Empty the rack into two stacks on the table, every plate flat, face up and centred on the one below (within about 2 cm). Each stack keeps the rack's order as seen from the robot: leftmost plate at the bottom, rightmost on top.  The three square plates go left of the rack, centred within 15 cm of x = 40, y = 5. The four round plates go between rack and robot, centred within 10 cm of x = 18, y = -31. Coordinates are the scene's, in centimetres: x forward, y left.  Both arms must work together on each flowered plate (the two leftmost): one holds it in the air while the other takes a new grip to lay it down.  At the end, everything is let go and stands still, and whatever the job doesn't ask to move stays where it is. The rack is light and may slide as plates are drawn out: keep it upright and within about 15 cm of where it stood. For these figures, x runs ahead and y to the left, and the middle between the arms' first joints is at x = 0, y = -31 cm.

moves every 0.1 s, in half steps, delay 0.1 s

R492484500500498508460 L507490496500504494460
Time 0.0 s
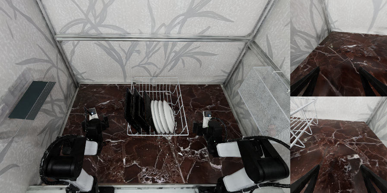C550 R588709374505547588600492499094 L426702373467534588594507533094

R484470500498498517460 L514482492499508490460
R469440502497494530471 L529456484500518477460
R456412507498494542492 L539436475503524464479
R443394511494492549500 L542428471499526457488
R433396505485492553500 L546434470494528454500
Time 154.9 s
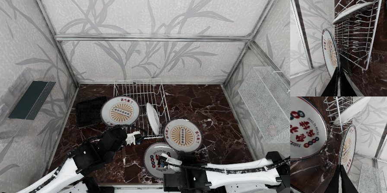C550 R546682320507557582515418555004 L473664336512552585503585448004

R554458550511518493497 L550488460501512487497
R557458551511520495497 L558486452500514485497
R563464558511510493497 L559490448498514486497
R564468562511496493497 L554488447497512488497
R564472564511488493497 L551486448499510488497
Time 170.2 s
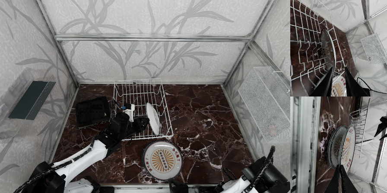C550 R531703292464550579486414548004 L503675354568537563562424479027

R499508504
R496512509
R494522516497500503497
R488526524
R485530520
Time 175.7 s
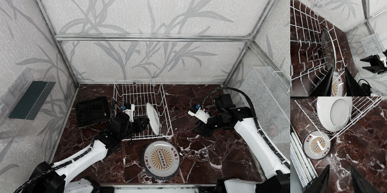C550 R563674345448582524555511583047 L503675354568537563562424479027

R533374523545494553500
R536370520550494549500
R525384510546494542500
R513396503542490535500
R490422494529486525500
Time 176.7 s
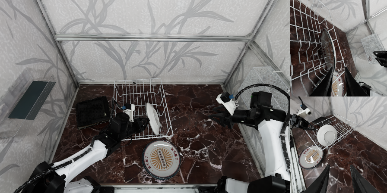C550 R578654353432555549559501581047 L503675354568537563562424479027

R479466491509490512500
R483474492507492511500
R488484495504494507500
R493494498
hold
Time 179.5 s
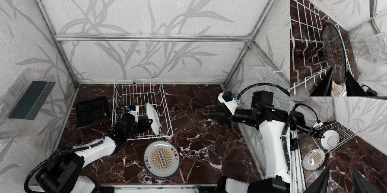C550 R575649352427549548555500583047 L508685359568539562561423481027

L516470521509498494500
L513470517509498494473
L512470515507498494473
L506482515505496497489
L505488511
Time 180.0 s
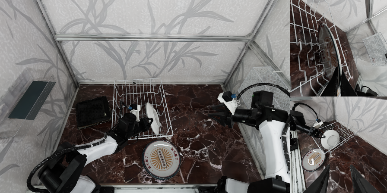C550 R576649352427549548555500583047 L510683360569535563560424477005

L505488511
L504488509
L499480504
L494470500
L495452497500498502496
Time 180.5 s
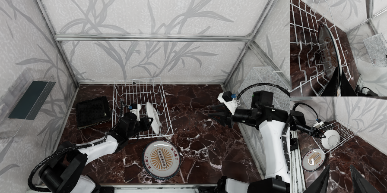C550 R576649352427549548555500583047 L511683361568536564561424478005

L495434497500498508496
L487418499502500501497
L480408503506500492497
L478404504511502487497
L479400507514502484497
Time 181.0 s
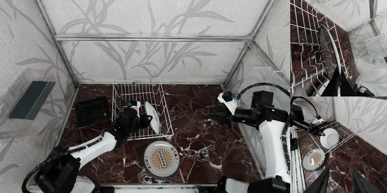C550 R576649352427549548555500583047 L509678361566542562563424484004

L480388503518502483497
L481378497522502480497
L491358488528502487497
L501344481531502494497
L518340458539508506497
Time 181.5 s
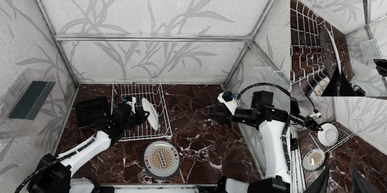C550 R576649352427549548555500583047 L505666361567538564559421485004

L531344436548514517497
L532372417548518525497
L527396414546520527497
L514418432542514526497
L508428436542514526497
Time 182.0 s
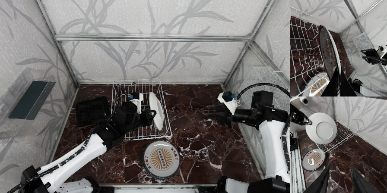C550 R576649352427549548555500583047 L514650347570537561566433466004

L507426430544516528497
L502424437543514522497
L501422432547516521497
L499426430547516521497
L494432444542514518497
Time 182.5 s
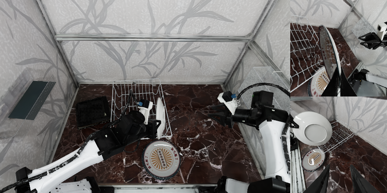C550 R576649352427549548555500583047 L517648334569543558572450451004

L493438440542516520497
L490444437545516521497
L486446454539512517497
L487452450539514517497
L484454453540514519497
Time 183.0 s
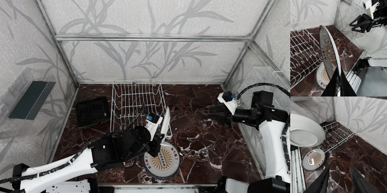C550 R576650352427549548555500583047 L519648319570547553569473433004

L481464443545516523497
L483470432546522527497
L479480441548520527497
L476488448549518529497
L476498457551516528497
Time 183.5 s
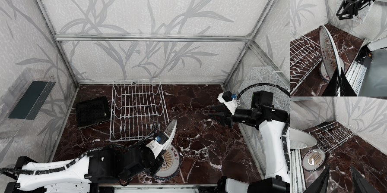C550 R576650352427549548555500583047 L520650302570551550558500419004

L475510461551516530497
L477526467554514532497
L476536471555514535497
L479544476555514535497
L482548480557514535497
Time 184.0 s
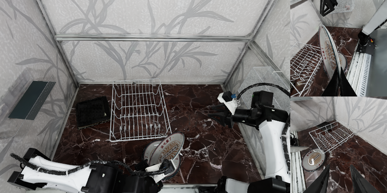C550 R576650352427549548555500583047 L519656290569553549542526413004

L484556486558512534497
L484558488558512533497
L487558497557512531497
L488558503557512529497
L489558513556512527497
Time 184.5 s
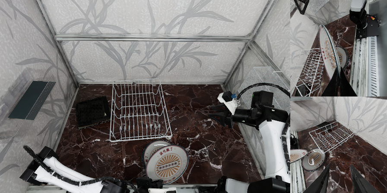C550 R576650352427549548555500583047 L518674282563557553517556419004

L490560519556510527497
L489560530553510528497
L489560536551510528497
L489540538545506521497
L489534544540504521497
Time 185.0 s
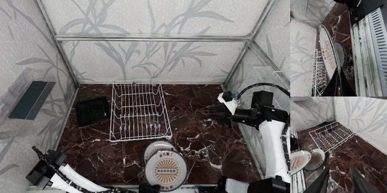C550 R576650352427549548555500583047 L517690282558558557496572431004

L490526550537502517497
L487526555536500518497
L486522549534502518497
L488512542530502513497
L489506538525500510497
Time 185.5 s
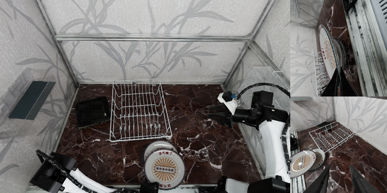C550 R576650352427549548555500583047 L516700287553559561482578440004

L489504536523500509497
L488504534521498509497
L486504533521498509497
L485506531519500510497
L485506531519500510497
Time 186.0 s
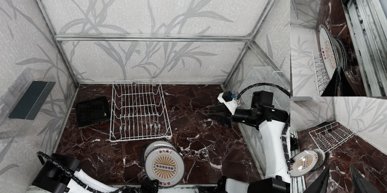C550 R576650352427549548555500583047 L516702290552558562479580443004

L485506529519500510497
L488502524517498508497
L489498519514498505497
L487494520513498503497
L486492518513498503497
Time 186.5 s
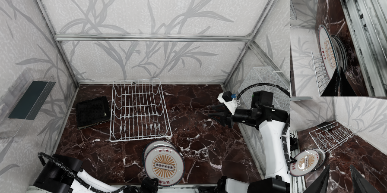C550 R576650352427549548555500583047 L516704291551558563476580445004

L486494518513498503497
L486492518513498503497
L488492518511496503497
L491488515510496499497
L495484512510496498497
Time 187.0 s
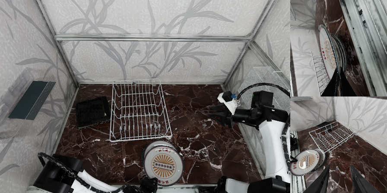C550 R576650352427549548555500583047 L515705292550558564474581447004

L494488510508496498497
L497492505
L497498503
hold
hold
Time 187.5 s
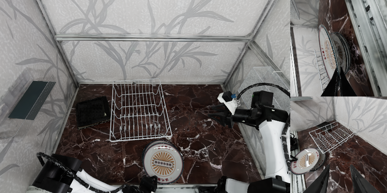C550 R576650352427549548555500583047 L514703294549555567476583450004

hold
hold
hold
hold
hold
hold
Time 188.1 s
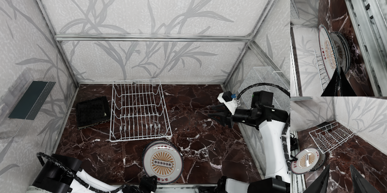C550 R576650352427549548555500583047 L514703294549555568475583450004

L500506506
L500512515500500502497
L499520527
L501526537503502503497
L507530533503504503497
L514532523501508504497
L520534507498510500497
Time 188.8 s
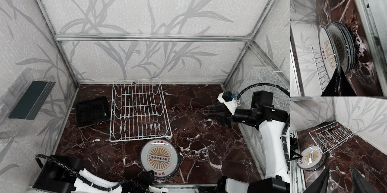C550 R576650352427549548555500583047 L511707301544554572475584453004

L522532498496510499497
L521526493495508497497
L520522491495508495497
L518516491495508495497
L514514490493506498497
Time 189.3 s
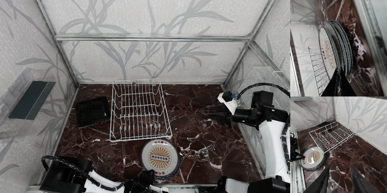C550 R576650352427549548555500583047 L512711303545553572474585454004

L510514491494506500514
L510514491494506501510
L508516492494506501507
L505524488491510506500
L505524488491508506500
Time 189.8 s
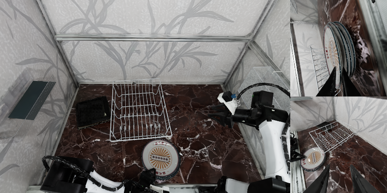C550 R576650352427549548555500583047 L513710303546550573477587455014

L503522489491508506500
L496516483491508506500
L487508474492506508500
L478496462492506508500
L467484453492504508500
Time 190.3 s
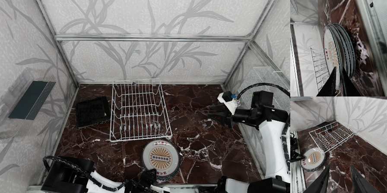C550 R576650352427549548555500583047 L514710302548551572477586455013

L463458454494502508540
L463436462496498507540
L466404474499494502526
L464390480503494503505
L461404492506494507500
